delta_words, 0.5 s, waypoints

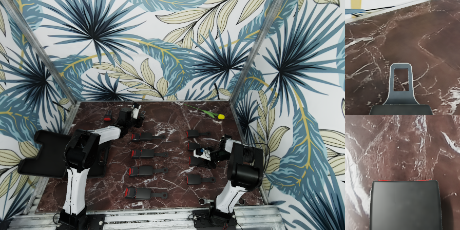R 179 871 352, -70 71 5, 6 -1 100, 49. L -185 845 634, 31 55 78, 93 -1 -36, 53. Camera 894, 3 79 61, 100 -4 0

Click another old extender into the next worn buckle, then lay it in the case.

R right 0 tipaway 0 close 43 L right 114 up 38 near 156 tipaway 2 cw 37 tipright 1 close 41
